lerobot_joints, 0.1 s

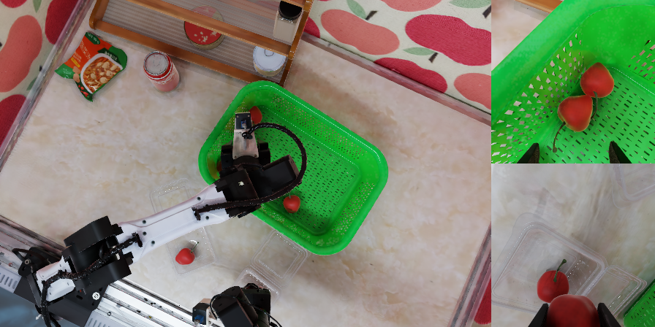R joints 56 78 49 -48 6 -58, 159 -95 84, 20 13 -97, 89 38 24, 41. L joints -40 133 108 -49 -37 -65, 453 59 68, 55 31 -77, 49 -87 0, 55. Camera 335 -3 966, 9 4 -100, 43 -90 0
{"right_j1.pos": 56.0, "right_j2.pos": 77.8, "right_j3.pos": 49.0, "right_j4.pos": -48.0, "right_j5.pos": 5.6, "right_j6.pos": -57.5, "right_grip.pos": 43, "left_j1.pos": -39.7, "left_j2.pos": 132.5, "left_j3.pos": 107.8, "left_j4.pos": -49.1, "left_j5.pos": -36.8, "left_j6.pos": -64.8, "left_grip.pos": 59}

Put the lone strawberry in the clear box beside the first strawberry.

{"right_j1.pos": 56.0, "right_j2.pos": 77.8, "right_j3.pos": 49.0, "right_j4.pos": -48.0, "right_j5.pos": 5.6, "right_j6.pos": -57.5, "right_grip.pos": 42, "left_j1.pos": -38.3, "left_j2.pos": 134.4, "left_j3.pos": 107.0, "left_j4.pos": -45.0, "left_j5.pos": -36.3, "left_j6.pos": -66.6, "left_grip.pos": 59}
